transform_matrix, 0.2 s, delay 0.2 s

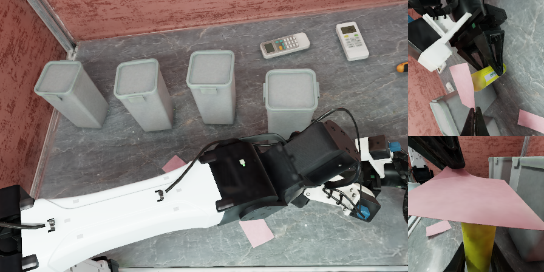R 252 -123 94, 9 99 -8, 100 -9 -2, 29. L 229 -86 184, 52 -41 -75, -63 40 -66, 1. Camera 8 4 697, 46 18 -87, 8 -98 -16
right matrix: 0.029 0.996 0.090 0.252 0.076 -0.092 0.993 -0.123 0.997 -0.022 -0.078 0.094; gripper: 0.029
left matrix: -0.574 -0.631 0.522 0.229 -0.817 0.402 -0.413 -0.086 0.050 -0.664 -0.746 0.184; gripper: 0.001

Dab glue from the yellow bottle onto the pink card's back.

right matrix: 0.024 0.996 0.088 0.250 0.074 -0.090 0.993 -0.136 0.997 -0.017 -0.076 0.071; gripper: 0.014
left matrix: -0.543 -0.639 0.545 0.234 -0.838 0.369 -0.403 -0.044 0.056 -0.675 -0.736 0.201; gripper: 0.000
